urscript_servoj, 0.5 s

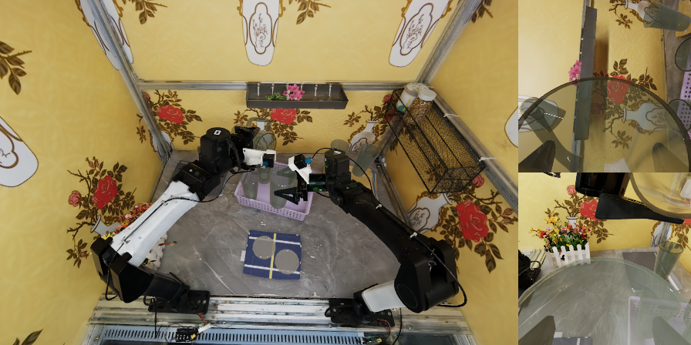R joints 22 85 67 -5 -60 -19, 311 -21 303, 9 98 -20, 100 -9 -2, 80. L joints -32 83 86 -16 3 80, 395 58 402, 80 -55 -24, -30 -3 -95, 80. Camera -120 16 883, 63 4 -78, 6 -100 -1
servoj([0.3879, 1.4849, 1.1668, -0.0867, -1.0510, -0.3337]) # right
rq_move(28) # right
servoj([-0.5607, 1.4426, 1.4951, -0.2811, 0.0588, 1.3880]) # left
rq_move(30) # left

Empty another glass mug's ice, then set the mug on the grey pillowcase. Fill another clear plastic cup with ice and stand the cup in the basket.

rq_move(31) # right
servoj([-0.6791, 1.4069, 1.4352, -0.2190, -0.1104, 1.5128]) # left
rq_move(65) # left
